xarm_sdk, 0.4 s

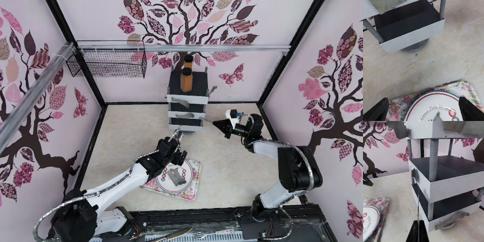R 390 -154 207, 46 88 -8, 89 -46 -2, 2. L 289 60 163, 69 -38 -62, -54 -84 -9, 93. Camera -112 80 870, 62 -7 -78, -9 -100 2
right.set_servo_cartesian([390.4, -154.3, 207.4, -163.2, -85.4, 45.6])
right.set_gripper_position(15)
left.set_servo_cartesian([289.1, 60.0, 162.9, -171.7, -51.0, -39.3])
left.set_gripper_position(846)

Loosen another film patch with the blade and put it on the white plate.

right.set_servo_cartesian([402.3, -150.1, 202.3, -156.0, -84.7, 38.8])
right.set_gripper_position(0)
left.set_servo_cartesian([344.5, 28.5, 194.7, -171.0, -72.9, -31.0])
left.set_gripper_position(850)
